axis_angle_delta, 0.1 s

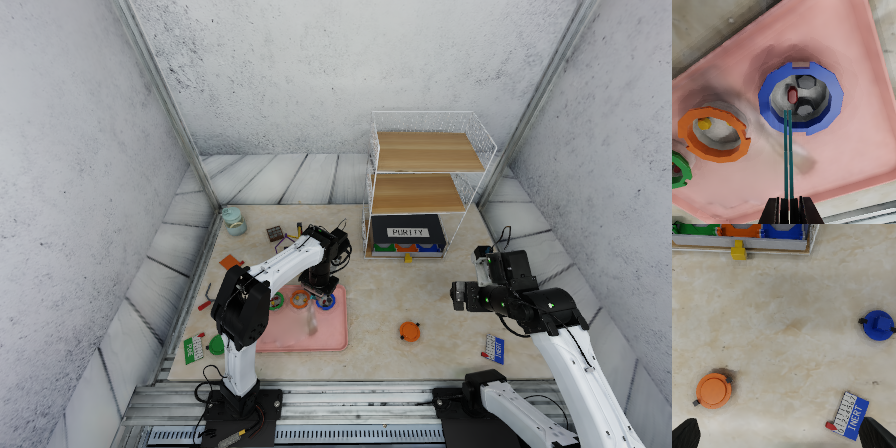R 202 -287 238, 55 0 -84, 0 -100 0, 93. L 267 113 102, -9 9 -99, -49 -87 -4, 10. Camera -135 56 890, 66 0 -75, -1 -100 0

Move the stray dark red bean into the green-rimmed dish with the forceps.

right position: 0.0 0.0 0.0; rotation: -0.24 0.97 -0.11 0.1
left position: 0.2 -0.5 -1.3; rotation: -0.79 0.56 -0.26 2.0; gripper: 0.6
